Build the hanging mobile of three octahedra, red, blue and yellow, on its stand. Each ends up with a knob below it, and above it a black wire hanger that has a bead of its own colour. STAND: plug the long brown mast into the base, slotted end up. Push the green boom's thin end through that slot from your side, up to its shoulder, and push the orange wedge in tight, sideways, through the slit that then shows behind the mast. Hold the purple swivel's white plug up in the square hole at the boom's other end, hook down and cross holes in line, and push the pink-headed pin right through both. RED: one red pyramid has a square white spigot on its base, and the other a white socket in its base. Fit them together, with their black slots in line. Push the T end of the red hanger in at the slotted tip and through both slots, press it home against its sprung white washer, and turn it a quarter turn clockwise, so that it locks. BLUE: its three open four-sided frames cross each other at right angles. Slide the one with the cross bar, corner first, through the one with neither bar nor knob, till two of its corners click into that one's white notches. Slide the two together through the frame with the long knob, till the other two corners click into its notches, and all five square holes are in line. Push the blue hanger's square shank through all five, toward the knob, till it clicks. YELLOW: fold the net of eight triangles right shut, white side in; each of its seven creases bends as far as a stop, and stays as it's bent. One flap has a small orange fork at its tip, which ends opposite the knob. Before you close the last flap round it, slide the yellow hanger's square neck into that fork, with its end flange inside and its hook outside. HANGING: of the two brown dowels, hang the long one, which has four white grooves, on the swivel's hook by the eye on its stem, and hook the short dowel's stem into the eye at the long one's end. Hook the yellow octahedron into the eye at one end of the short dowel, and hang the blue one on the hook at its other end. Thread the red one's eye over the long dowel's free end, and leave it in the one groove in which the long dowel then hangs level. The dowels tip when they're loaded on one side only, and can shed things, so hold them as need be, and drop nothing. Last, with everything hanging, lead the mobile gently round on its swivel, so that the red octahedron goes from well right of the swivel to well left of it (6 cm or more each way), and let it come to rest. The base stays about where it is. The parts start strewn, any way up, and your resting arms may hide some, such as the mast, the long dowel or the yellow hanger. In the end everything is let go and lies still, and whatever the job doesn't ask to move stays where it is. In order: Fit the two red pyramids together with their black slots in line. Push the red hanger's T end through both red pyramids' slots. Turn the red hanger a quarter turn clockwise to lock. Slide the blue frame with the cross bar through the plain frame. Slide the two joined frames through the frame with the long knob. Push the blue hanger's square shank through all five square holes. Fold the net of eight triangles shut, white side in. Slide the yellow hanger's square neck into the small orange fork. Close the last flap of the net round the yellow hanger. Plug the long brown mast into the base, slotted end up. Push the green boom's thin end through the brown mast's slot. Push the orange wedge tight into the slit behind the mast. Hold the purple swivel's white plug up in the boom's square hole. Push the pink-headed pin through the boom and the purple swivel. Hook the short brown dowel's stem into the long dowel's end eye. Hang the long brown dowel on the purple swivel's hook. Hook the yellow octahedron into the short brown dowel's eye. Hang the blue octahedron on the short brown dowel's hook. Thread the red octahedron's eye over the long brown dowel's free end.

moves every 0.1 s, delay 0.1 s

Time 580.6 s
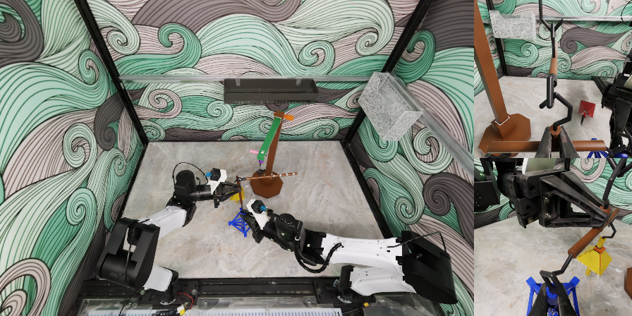C549 R503670338424526559561501579010 L503658356599501513513500401010

R495496508
R496497506
R496496503
R496495501
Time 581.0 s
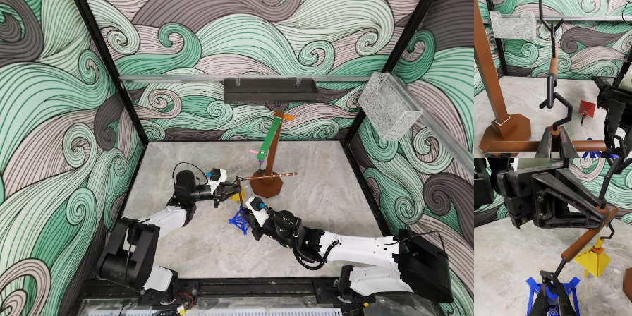C549 R503671340424527559562500579010 L503658356599501513513500401010

R496495501
R496495501
R496495501
R497496502
R498497501
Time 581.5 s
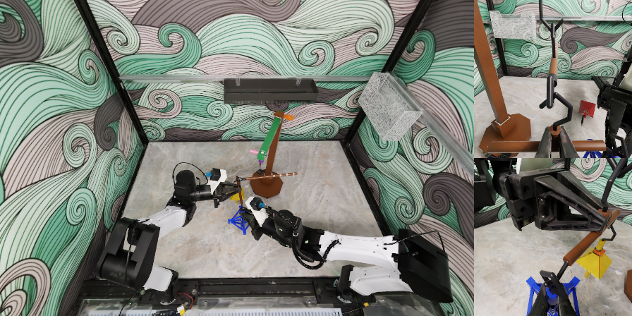C549 R502670340423527558561501579010 L503658356599501513513500401010

hold
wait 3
R500502502
R500505503
R500505503
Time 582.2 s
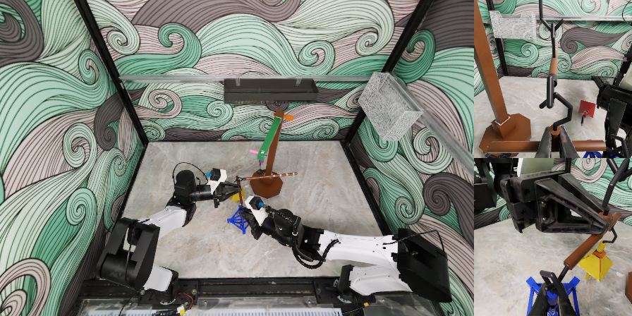C549 R502670340423527558560501580010 L503658356599501513513500401010

R500506503
R500507503
R501508502
R501509500
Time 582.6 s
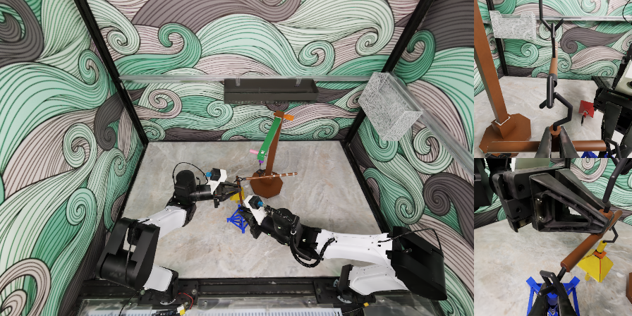C549 R501671342423526558561501580010 L503658356599501513513500401010

R502508499
R503509498
R504510498
R504510498
